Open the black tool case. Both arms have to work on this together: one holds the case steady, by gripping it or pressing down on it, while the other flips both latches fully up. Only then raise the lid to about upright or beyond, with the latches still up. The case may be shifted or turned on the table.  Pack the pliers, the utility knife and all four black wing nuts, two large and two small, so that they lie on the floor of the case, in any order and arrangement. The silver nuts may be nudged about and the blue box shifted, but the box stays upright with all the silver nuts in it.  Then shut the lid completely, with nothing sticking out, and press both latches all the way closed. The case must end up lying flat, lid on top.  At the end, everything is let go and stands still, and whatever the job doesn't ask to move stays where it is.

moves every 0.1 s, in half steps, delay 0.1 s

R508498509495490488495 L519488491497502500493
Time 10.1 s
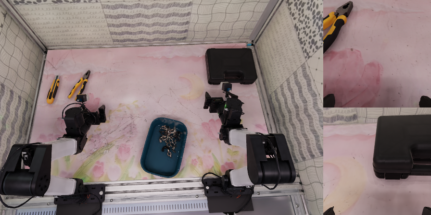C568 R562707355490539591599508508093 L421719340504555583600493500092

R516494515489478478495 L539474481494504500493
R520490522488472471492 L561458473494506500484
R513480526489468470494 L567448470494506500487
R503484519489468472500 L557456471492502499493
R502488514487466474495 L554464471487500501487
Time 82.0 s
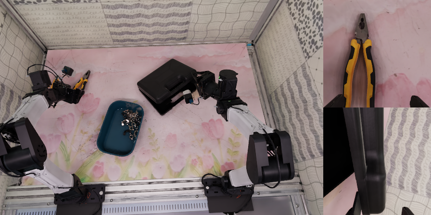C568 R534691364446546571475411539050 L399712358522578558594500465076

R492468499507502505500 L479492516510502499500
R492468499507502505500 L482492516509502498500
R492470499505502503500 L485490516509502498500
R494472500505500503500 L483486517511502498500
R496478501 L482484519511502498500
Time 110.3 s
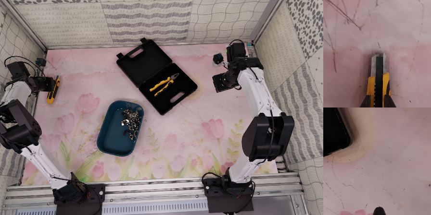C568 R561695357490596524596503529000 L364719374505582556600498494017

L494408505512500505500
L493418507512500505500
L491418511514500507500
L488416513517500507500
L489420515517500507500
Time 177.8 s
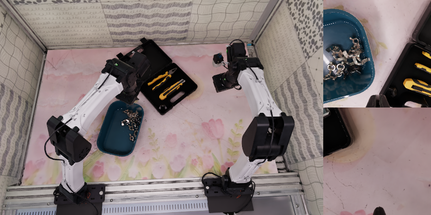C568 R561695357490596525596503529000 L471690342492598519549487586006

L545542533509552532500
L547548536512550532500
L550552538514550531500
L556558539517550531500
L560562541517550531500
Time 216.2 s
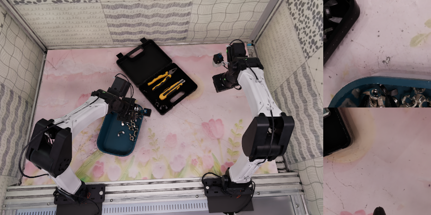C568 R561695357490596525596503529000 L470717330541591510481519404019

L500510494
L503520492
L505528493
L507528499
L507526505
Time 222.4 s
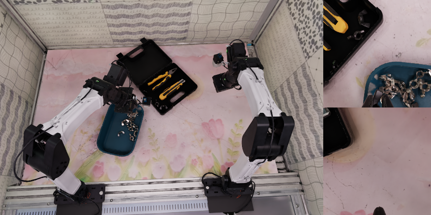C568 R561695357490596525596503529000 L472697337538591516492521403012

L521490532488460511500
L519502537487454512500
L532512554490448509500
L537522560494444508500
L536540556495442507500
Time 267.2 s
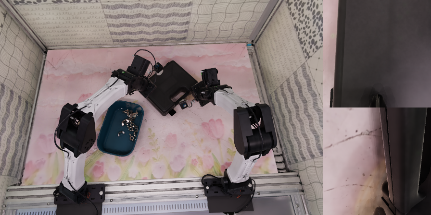C568 R538722359473588540453452574000 L487710361533588534570501428000

R472464450504498507500 L486570467478500511500
R455478443 L486570467478500511500
R442484426496500504500 L486570467478500511500
R461486441 L486570467478500511500
R467492444496506501500 L486570467478500511500
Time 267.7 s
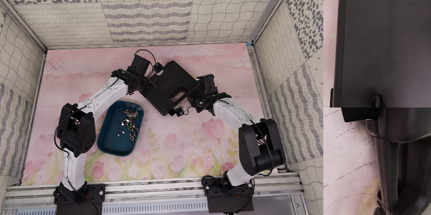C568 R527713348468585542451447569000 L487710361533588534570501428000

R467504438494508500500 L486570467478500511500
R459512427493508498500 L486570467478500511500
R465508440494508500500 L486570467478500511500
R468502446496510501500 L486570467478500511500
R468502446497512500500 L486570467478500511500
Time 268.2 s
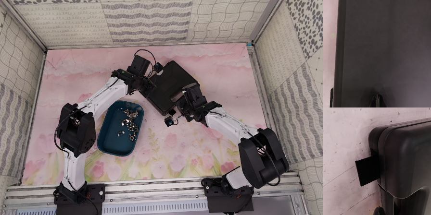C568 R518713338467585541451448569000 L487710361533588534570501428000

R472504447496510498500 L486570467478500511500
R479518458497508500500 L486570467478500511500
R499530474496510498500 L486570467478500511500
R509546486497510497500 L486570467478500511500
R507550496499508499500 L486570467478500511500
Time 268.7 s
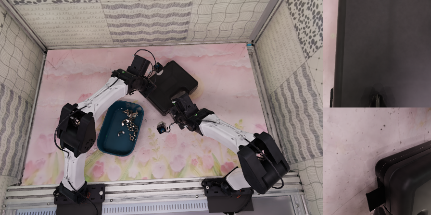C568 R512715331469586541452449571000 L487710361533588534570501428000

R500554503 L486570467478500511500
R495556507 L486570467478500511500
R491542514 L486570467478500511500
R488534516 L486570467478500511500
R483522520 L486570467478500511500
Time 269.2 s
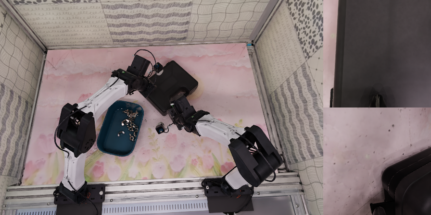C568 R510722333469586541452449571000 L487710361533588534570501428000

R477510526 L486570467478500511500
R476500527 L486570467480500510500
R477492528 L486570467480500510500
R479488527504502504500 L488570465478500511500
R477484528507502507500 L487572464478500511500
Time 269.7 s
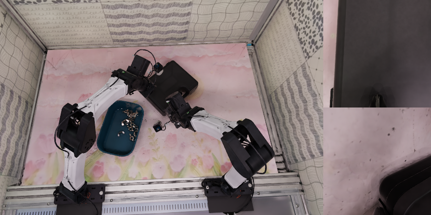C568 R509723334473589538451454574000 L487710361533588534570501428000

R474482531508502509500 L487572464478500511500
R473482532511502509500 L486570467478500511500
R486480518511502509500 L485570465478500511500
R500480503512502511500 L486570467478500511500
R518462487512502511500 L490542471484500509500
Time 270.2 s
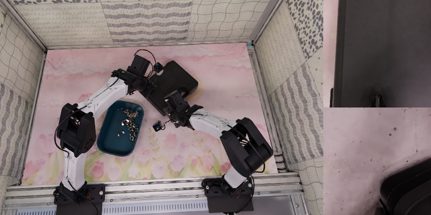C568 R509724334474589537450455574000 L487710361533588534570501428000

R536442474511502509500 L494516476487500506500
R551408473509502510514 L500472484491500502500
R560390477507502507510 L505428493497500500500
R577390472509500508531 L506388495505502493509
R584398463509498508523 L506356498515502487509
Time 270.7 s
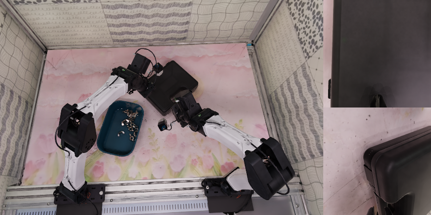C568 R515706333467582547456443569017 L486707359531590529569500428000

R577412464511496509529 L484360464513500488533
R568434462507494507516 L465356430512500489527
R540482467499492501508 L466372434512500489530
R517512471493492498500 L476400452512500489517
R504524478490492498500 L490436474509500492509
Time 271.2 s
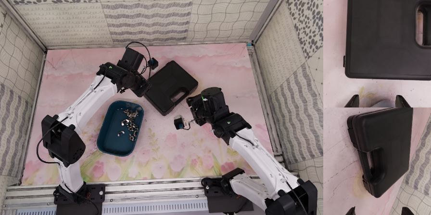C568 R527687330463573557461432562050 L481688351533589532569501428045

R504524483492494499500 L494466481503502495500
R504522486493496498500 L495468483503500495500
R502520485494496500500 L497460484507500493500
R504516489 L495454486509500492500
R502508493 L495446486510500491500
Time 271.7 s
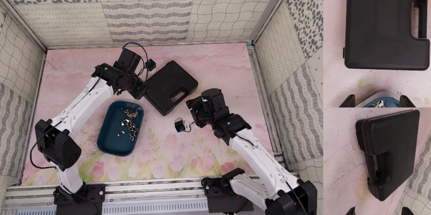C568 R527690328462576553459435564050 L479688347531590530569500428049

L499444490512500489500
R501496501 L500450494512500489500
L503456497510500491500
L504458499510500491500
L504458499510500491500
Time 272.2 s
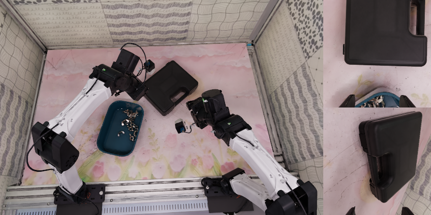C568 R528690328461576553459435564050 L479686346532590530569500428049

L504458502510500491500
L504460502510500491500
L505470503509502492500
L507484505506502495500
L504498504
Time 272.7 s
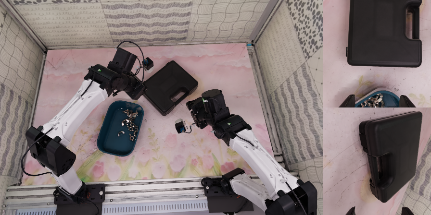C568 R528690328461576553459435564050 L479680345535587534569500428049

L503506503
L500506503
L500504503
L500504503
L500504503
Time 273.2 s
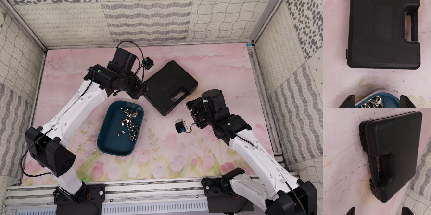C568 R528690328461576553459435564050 L479680346536587535569500428049

L500504503
L499504501
L500504500
L500504500
L500504500
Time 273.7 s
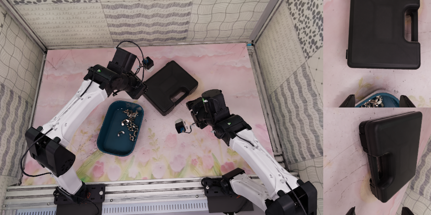C568 R528690328461576553459435564050 L479680346536587535569500428049

hold
L500504500
L500504500
hold
L500504500
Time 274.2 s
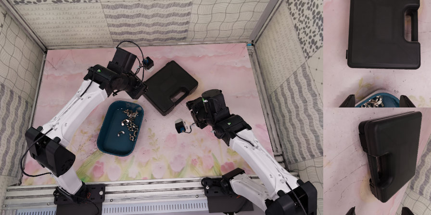C568 R527690328461576553459435563050 L479680346536587535569500428049

done
